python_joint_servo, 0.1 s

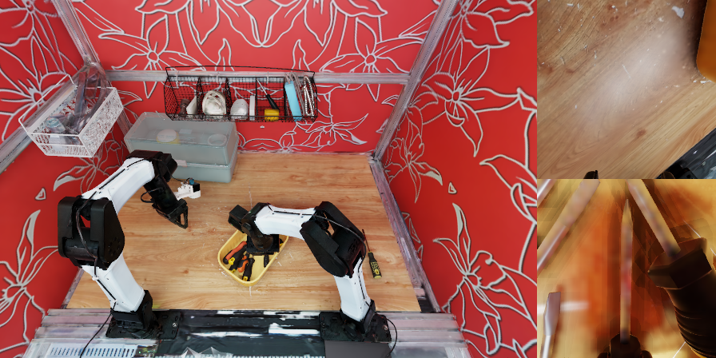R joints 55 114 76 -54 9 53, 232 -45 19, 11 -13 -99, 0 -99 13, 15. L joints -5 101 84 -83 17 32, 272 234 135, -21 -27 -94, -55 -76 34, 35. Camera -158 -47 850, 66 0 -75, 1 -100 1
right.servo_j([0.957, 1.991, 1.323, -0.940, 0.152, 0.924])
right.gripper.move(0.015)
left.servo_j([-0.084, 1.764, 1.460, -1.451, 0.297, 0.564])
left.gripper.move(0.035)

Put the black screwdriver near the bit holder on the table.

right.servo_j([0.952, 2.012, 1.466, -1.054, 0.160, 0.925])
right.gripper.move(0.000)
